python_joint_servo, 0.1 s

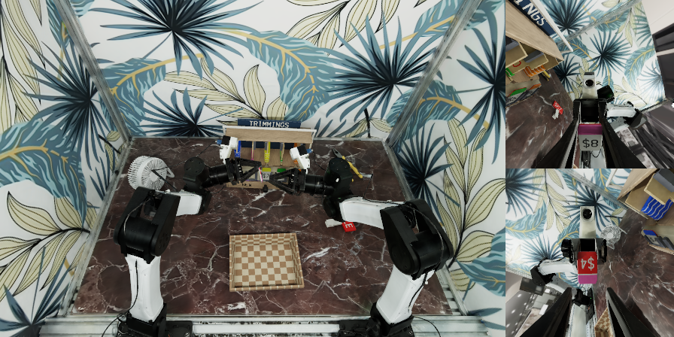R joints 18 105 54 52 -63 65, 372 -23 213, 14 99 -1, 42 -7 -90, 44. L joints -17 115 61 71 61 -79, 410 25 230, 18 -97 14, -43 6 90, 31. Camera -115 58 879, 62 -2 -78, -1 -100 2
right.servo_j([0.315, 1.840, 0.949, 0.903, -1.095, 1.138])
right.gripper.move(0.044)
left.servo_j([-0.305, 2.011, 1.062, 1.246, 1.067, -1.374])
left.gripper.move(0.031)

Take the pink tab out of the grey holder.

right.servo_j([0.329, 1.847, 0.960, 0.905, -1.081, 1.142])
left.servo_j([-0.306, 2.009, 1.059, 1.246, 1.061, -1.371])
left.gripper.move(0.024)
